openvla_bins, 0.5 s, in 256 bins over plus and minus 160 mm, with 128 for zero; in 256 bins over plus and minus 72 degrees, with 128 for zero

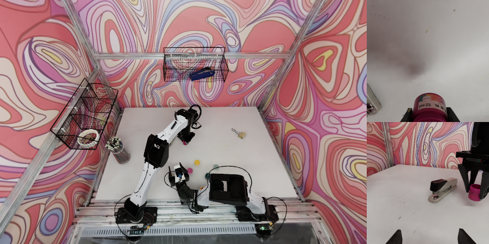R -46 248 835, -33 -72 60, 94 -26 21, 61. L 12 127 970, 0 65 76, 82 43 -37, 32. Camera 892, 0 -64 -77

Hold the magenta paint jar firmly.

128 129 128 128 128 127 164 84 184 79 113 162 155 54
